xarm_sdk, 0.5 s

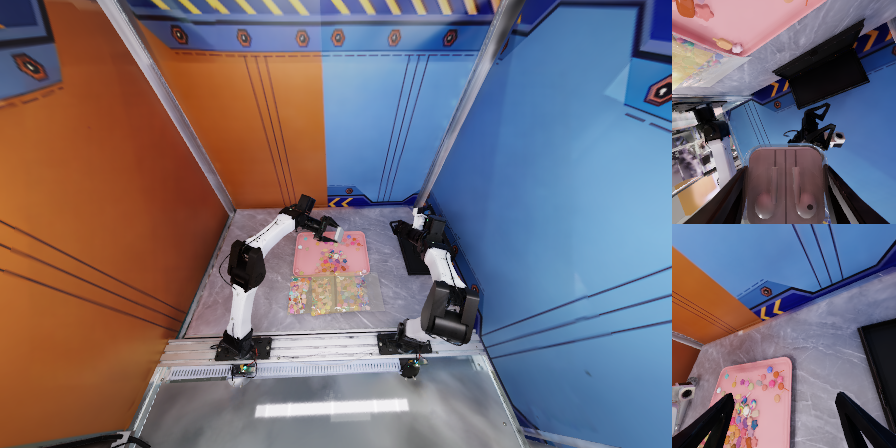R 417 -337 220, 83 35 -43, 6 -83 -55, 86. L 385 -60 215, -16 -89 -42, 87 -33 37, 59. Camera -130 -42 892, 65 -2 -76, -3 -100 0
right.set_servo_cartesian([416.5, -336.7, 219.8, -128.2, -45.5, -37.9])
right.set_gripper_position(804)
left.set_servo_cartesian([385.4, -60.2, 215.3, 138.5, 55.9, 32.7])
left.set_gripper_position(549)

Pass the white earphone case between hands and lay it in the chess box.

right.set_servo_cartesian([387.5, -255.6, 225.8, -108.9, -39.4, -50.7])
right.set_gripper_position(805)
left.set_servo_cartesian([383.5, -61.3, 215.3, 138.5, 57.8, 31.8])
left.set_gripper_position(485)
